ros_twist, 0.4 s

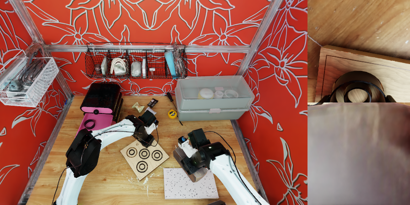R 207 -226 123, 20 13 -97, 54 -84 0, 65. L 364 -8 40, 17 -15 -97, -65 -76 0, 58. Camera -74 -65 877, 66 2 -75, 2 -100 -1

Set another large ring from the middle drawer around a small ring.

right_twist: {linear: {x: 0.000, y: 0.000, z: 0.000}, angular: {x: 0.00, y: 0.00, z: 0.00}}
right_gripper: {position: 0.024}
left_twist: {linear: {x: 0.005, y: -0.004, z: 0.035}, angular: {x: -0.02, y: -0.04, z: 0.00}}
left_gripper: {position: 0.073}
